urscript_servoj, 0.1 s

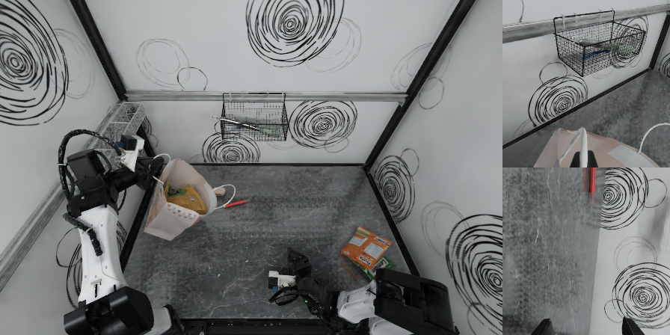R joints 67 90 9 56 47 -72, 227 -83 87, 92 30 -27, 26 9 96, 50. L joints 26 82 88 -31 61 22, 388 342 410, 78 -59 -20, -60 -80 2, 2. Camera -75 64 892, 67 0 -74, 0 -100 1
servoj([1.1663, 1.5687, 0.1655, 0.9843, 0.8126, -1.2582]) # right
rq_move(119) # right
servoj([0.4536, 1.4378, 1.5320, -0.5421, 1.0719, 0.3866]) # left
rq_move(248) # left

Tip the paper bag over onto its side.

servoj([0.4535, 1.4456, 1.5355, -0.5548, 1.0739, 0.3890]) # left
rq_move(255) # left
